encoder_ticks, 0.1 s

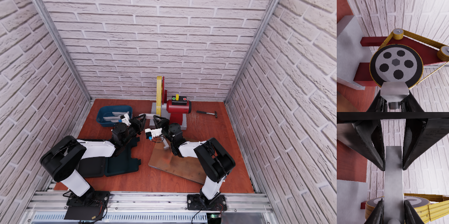R joints 35 98 42 56 -5 -87, 391 -15 202, 76 64 -3, 6 -3 100, 27. L joints -34 95 38 54 -5 -88, 395 52 203, 87 -49 -4, 3 -3 100, 27. Camera -132 -80 887, 65 -1 -76, 2 -100 3
2443,3167,2521,2683,1986,1061,27,1661,3125,2483,2666,1993,1042,27

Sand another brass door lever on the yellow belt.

2438,3152,2520,2691,1987,1038,0,1656,3128,2491,2693,1993,1057,25
